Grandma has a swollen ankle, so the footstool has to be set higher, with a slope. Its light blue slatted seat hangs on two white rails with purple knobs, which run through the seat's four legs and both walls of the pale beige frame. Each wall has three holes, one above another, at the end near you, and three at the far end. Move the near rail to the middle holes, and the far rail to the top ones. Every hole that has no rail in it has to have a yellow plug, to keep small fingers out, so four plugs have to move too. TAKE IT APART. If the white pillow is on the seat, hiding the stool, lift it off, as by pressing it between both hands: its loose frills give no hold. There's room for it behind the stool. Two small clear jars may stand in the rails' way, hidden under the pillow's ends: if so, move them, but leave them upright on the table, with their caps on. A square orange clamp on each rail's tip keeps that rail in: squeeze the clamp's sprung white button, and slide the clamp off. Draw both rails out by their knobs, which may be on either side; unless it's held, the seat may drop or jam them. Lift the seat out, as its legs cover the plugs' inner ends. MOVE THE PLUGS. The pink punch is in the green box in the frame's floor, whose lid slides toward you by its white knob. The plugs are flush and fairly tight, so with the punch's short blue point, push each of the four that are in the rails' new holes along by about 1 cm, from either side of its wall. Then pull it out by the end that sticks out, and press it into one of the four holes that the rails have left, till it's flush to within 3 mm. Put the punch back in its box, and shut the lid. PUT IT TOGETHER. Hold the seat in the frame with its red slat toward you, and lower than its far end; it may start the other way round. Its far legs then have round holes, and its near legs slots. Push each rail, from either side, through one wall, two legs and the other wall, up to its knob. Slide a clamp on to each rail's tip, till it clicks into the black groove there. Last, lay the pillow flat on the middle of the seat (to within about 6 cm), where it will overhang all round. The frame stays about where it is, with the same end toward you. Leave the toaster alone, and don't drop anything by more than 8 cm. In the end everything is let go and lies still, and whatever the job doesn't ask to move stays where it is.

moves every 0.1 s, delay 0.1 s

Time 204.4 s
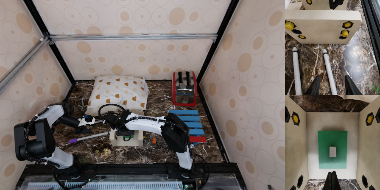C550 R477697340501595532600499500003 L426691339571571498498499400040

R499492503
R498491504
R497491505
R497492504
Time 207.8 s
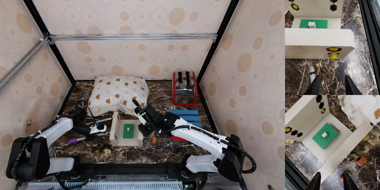C550 R500677336459585533570506571039 L442696331571571499500499400040

R502503490505466509500
R503505489505466509500
R503506488505465509500
R504515487505465510500
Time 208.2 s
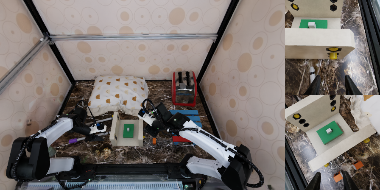C550 R505677335447581525550506586039 L442696331571571499500499400040

R504524486505464510500
R502531485504468509500
R498529487504472510500
R494524490504476510500
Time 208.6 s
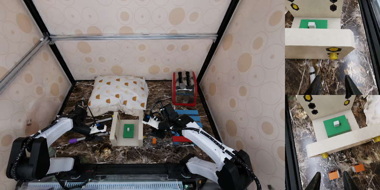C550 R511684333440578513527504596039 L442696331571571499500499400040

R493520493503481510500
R493516494502484509500
R493510495501488508500
R494509495500490508500
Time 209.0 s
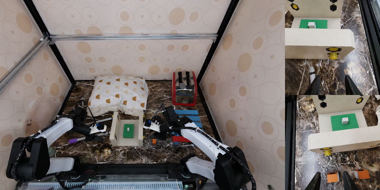C550 R512690332436576507512501599039 L442696331571571499500499400040

R494510495499491507500
R496513494498492507500
R496514494498492506500
R496513494498493506500
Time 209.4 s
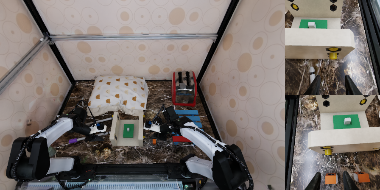C550 R512691332434575505507499600039 L442696331571571499500499400040

R496512494498493506500
R495509494497494507500
R495507494497495506500
R494505494497496506500
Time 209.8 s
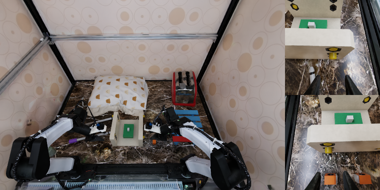C550 R512694332434575504504498600039 L442696331571571499500499400040

R495504494496496506500
R495505493496497506500
R495505493496497506500
R496504493496497505500
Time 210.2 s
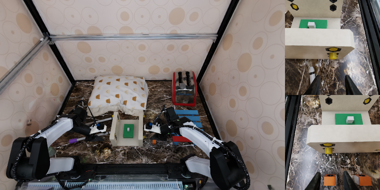C550 R512695331433574503502499600039 L442696331571571499500499400040

R496500496497498504500
R497498499499499503500
R498498499
hold
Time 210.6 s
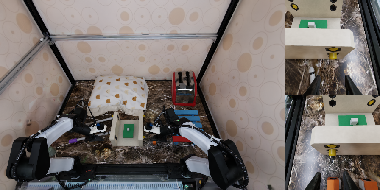C550 R511695330430571499500501600039 L442696331571571499500499400040

hold
hold
hold
R495504500 L506503500
R490507500 L512505500
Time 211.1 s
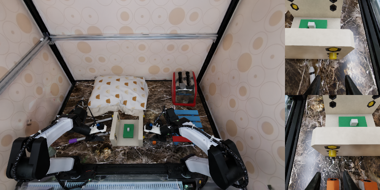C550 R511695330429571499500501600039 L442696331571571499499499400040

R489507501 L512505501
R488507502 L511503506
R490505504 L509501508503497501500
R490505505501502497500 L509500508503498501500
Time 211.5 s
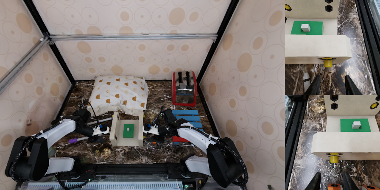C550 R507696329428570498499502600039 L446698329571571496497497400040

R493506504501502497500 L506500508503498501500
R493505504501502497500 L506500508503497501500
R493504505501502497500 L506500508502498501500
R492504504501502497500 L508500506502498501500
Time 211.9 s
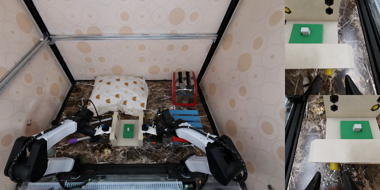C550 R505697330428570498499502600039 L449698329571571496497497400040

R494503505501502497500 L505499508503498501500
R496501506502502498500 L502499508503497501500
R498501506502502498500 L500499508503497501500
R498501505502502498500 L499500507503498501500
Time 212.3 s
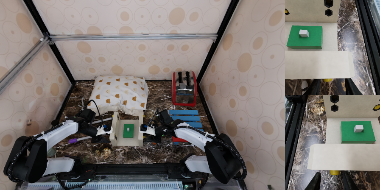C550 R504698329429570497499503600039 L451698329571571495497496400040

R498501505 L499499507503499501500
R499501504 L499499506503499501500
R499501504 L499499505503499500500
R499500504 L500499505
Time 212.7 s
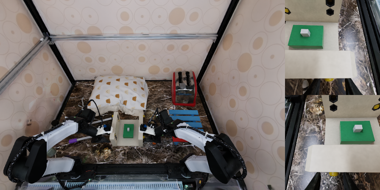C550 R503698330430571499500502600039 L451699329570571496498497400040

R499499503 L500499503
R499498502
R499497502
R498497501
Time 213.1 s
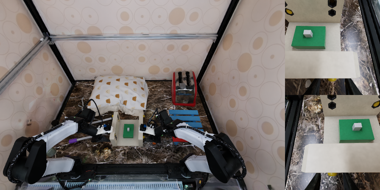C550 R503699330431572499501502600039 L451698330570571498499499400040

R499497501
R499498501
hold
hold
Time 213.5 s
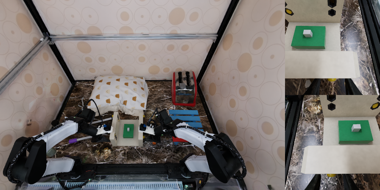C550 R503698331430572500501501600039 L451698330570571498499499400040

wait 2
R500500499500499500494 L500500500500500500494
R500500499500499500494 L500500500500500500494
R500500499500499500488 L500500500500500500488
R500500499499500500488 L500500500500500500488
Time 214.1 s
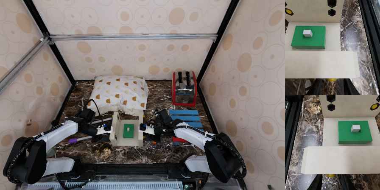C550 R503698331430572500501501600032 L451698330570571498499499400033

R500501499499500500488 L500500500500500500488
R500501499499500500488 L500500500500500500488
R500501499499500500488 L500500500500500500488
R500500500500500500491 L500500500500500500491
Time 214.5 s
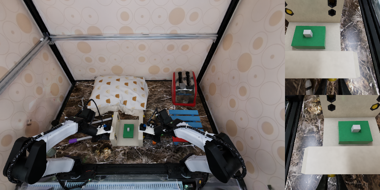C550 R503698331430572500501502600015 L451698330570571498499499400016

R500500500500500500492 L500500499499500500492
R500500500500500500495 L500500499499500500495
R500500500500500500495 L500500499499500500495
R504502500500500499504 L497501499499500501504
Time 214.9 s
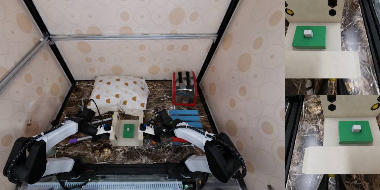C550 R503698330430572499501502600014 L451698331570571499499499400014

R507504500499501498500 L495503500499499502500
R510505499 L492503499
R513505498499501497500 L488503500499499503500
R515504498499501498500 L487502500499500502500
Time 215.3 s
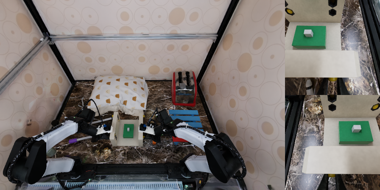C550 R503698330430571499500501600014 L450698330570571499499499400014

R515503498 L487501500
R515502499500500499500 L488500500501502501500
R515500499 L488499500
R515505499 L490508501
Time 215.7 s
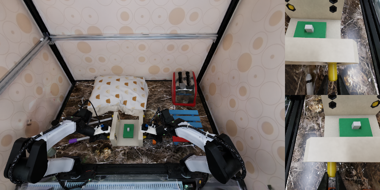C550 R506698331430572498500502600014 L447699330570571499500498400014

R513509498 L492514502
R510512495 L493518502
R507516492 L498516501
R504517493 L503511503
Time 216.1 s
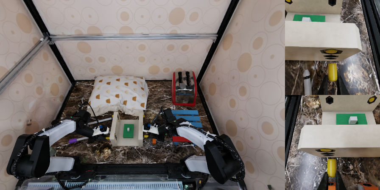C550 R509699332431572500501500600014 L444702330570572498500497400014

R502516494 L506507504503501499500
R500514496 L506506504
R500510496 L505506502
R497508496 L504504502
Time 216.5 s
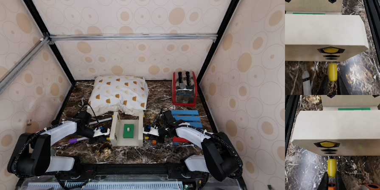C550 R510703331431573500500501600014 L445704330570571499499500400014

R496506496 L503503502
R495506495 L502502501
R497506494 L502502500
R499506494 L502502500
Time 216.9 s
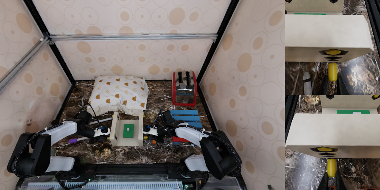C550 R508703332430572500500499600014 L445705331570571500500500400014

R501506494 L501502500
R502507494
R502507493
R502507493
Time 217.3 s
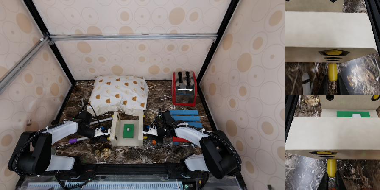C550 R507703332430571500500499600014 L446705331570571499499499400014

R502506494
R501503497
hold
hold
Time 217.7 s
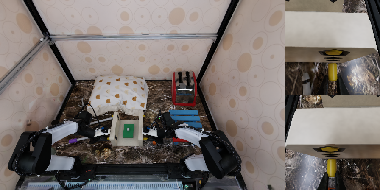C550 R508705331430572499500502600014 L446705331570571499499500400014

hold
R499500500 L502499499
R497500500 L504499499
R495500500501500501500 L506499499
R494499501 L508498499
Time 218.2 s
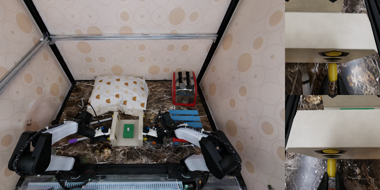C550 R507705330430572499500502600014 L446706330570571499499499400014

R492498502501500502500 L509497500500500498500
R491497503 L509496501
R489496503501499503500 L511496500
R488495502501499503500 L513495500502502497500
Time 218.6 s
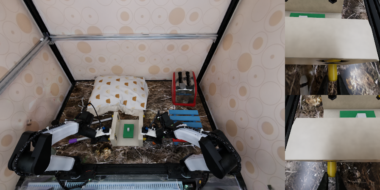C550 R506705330430571500500501600014 L447706330570571498500498400014

R490495502 L512496499501502497500
R492495502 L508496499
R497498501500500500500 L504498499500499499500
R499500500499500499500 L501500498499499500500
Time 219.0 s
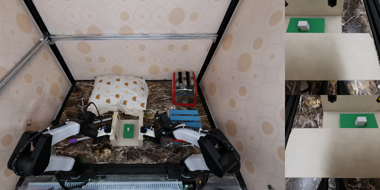C550 R504705330429571500500500600014 L450705330571571498498499400014

R500501500
hold
hold
hold
hold
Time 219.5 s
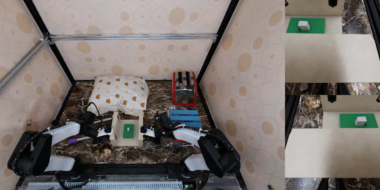C550 R504705330429571500500501600014 L450705331571571499499499400014

R500501500499500499514 L500499499500500501514
R500500500499500499510 L500499499500500501511
R500500501500500499506 L500500499500500501507
R499496503
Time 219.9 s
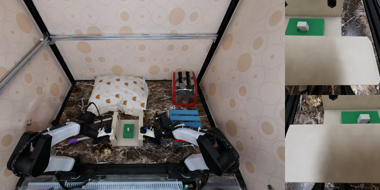C550 R504706330430571498500502600025 L450705330571571498499499400025

R499495503
R499496503 L499500502
R499497502 L499500502
R506497501 L493500502
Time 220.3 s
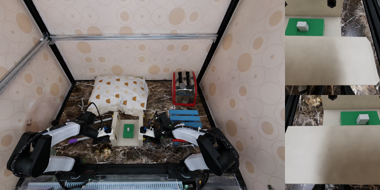C550 R504706330430572499500502600024 L450705330571571498499498400025

R511497501 L488500503
R514498501 L486500503
R512499500 L488499504
R507500500 L494499506
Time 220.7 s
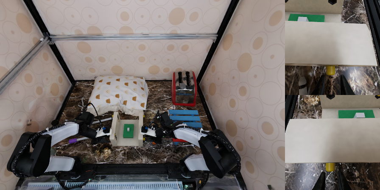C550 R506705331431572501501500600024 L448706330570571499501497400025

R503500501 L498498509
R500499505 L500498513
R499499507498499502500 L500498515
R499499506498499502500 L500498514
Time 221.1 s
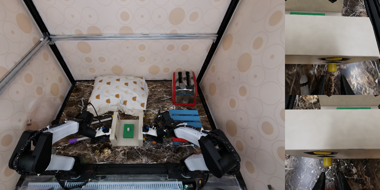C550 R507705333431573501501500600024 L447706331570571497499497400025

R499500502498499502500 L500498511
R500500499498499502500 L499498509
R500501498498499502500 L499498508
R500501498498499502500 L499498508
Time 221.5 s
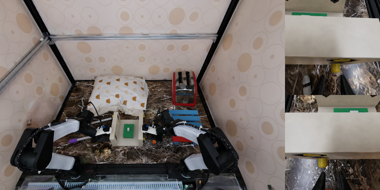C550 R507705334432573501501500600024 L447706332570571497499497400025

R500500498498499502500 L499498508
R500500498498499502500 L499498507
R500500498498499502500 L500499504
hold
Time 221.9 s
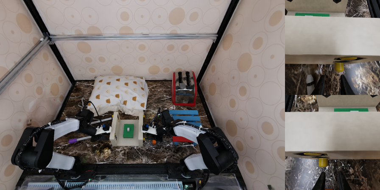C550 R507705334431573501501500600024 L447705333570571498499498400025

hold
hold
hold
R496500501 L505499500
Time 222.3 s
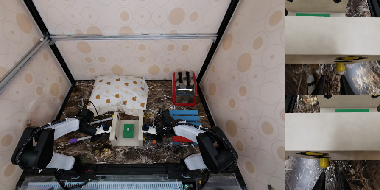C550 R507705334430571499500501600024 L447705334570571498499499400025

R491499501500500501500 L509498500500501498500
R487497502501499502500 L513497499
R484494503502499504500 L515496499500501496500
R483493504503499504500 L515495499500501496500
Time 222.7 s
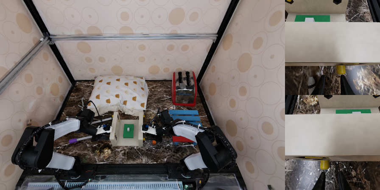C550 R506705333430571498500503600024 L448705334570571498498499400025

R482492504503499504500 L515495499500500496500
R483492504503499504500 L514495498499500496500
R484492506504500504500 L513496498499500496500
R488493506503500503500 L509496498499500496500
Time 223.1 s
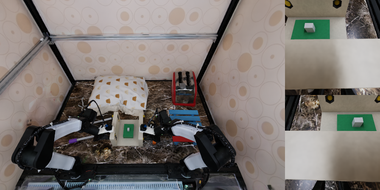C550 R503705333429571497498503600024 L451705334571571498497500400025

R490494506503500503500 L508496497499500496500
R498498505502501500500 L500499497499499499500
R505502504502502498500 L494502497499499501500
R514500504502502498500 L485500498
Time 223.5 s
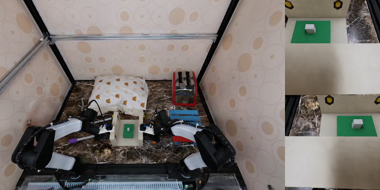C550 R502704333429570497498503600024 L451705335571571498498500400025

R522498504 L478498498
R522490516501501498516 L480490510499500500516
R516482524501499499516 L487483521499502500516
R507483522501498500509 L495485518498503500509
